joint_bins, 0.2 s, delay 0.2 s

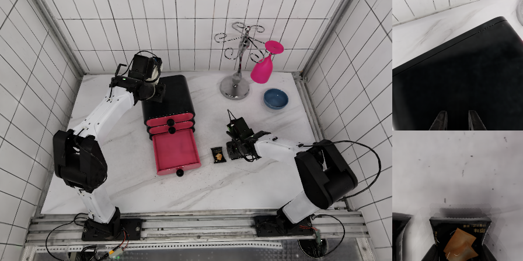R joints 29 94 46 -21 7 17, 300 -162 19, 37 6 -93, 18 -98 1, 39. L joints -18 104 93 -39 0 -1, 469 148 201, 60 -20 -78, -31 -95 0, 23. Camera -109 22 884, 50 -2 -86, -3 -100 1

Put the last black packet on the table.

128 128 128 128 128 128 102 128 128 128 128 128 128 60
